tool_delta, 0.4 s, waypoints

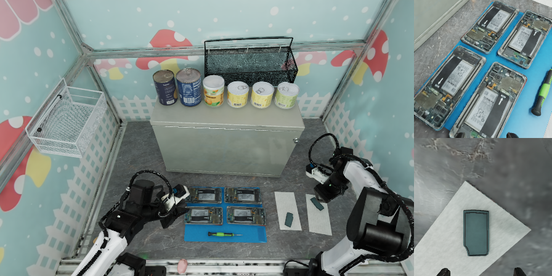R 444 842 364, 0 100 0, 89 0 46, 45. L -104 755 294, 70 61 36, 46 0 -89, 27. Camera 908, -2 78 62, 100 3 0

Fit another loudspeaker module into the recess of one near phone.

R499496541500500498501 L500500500500500500501
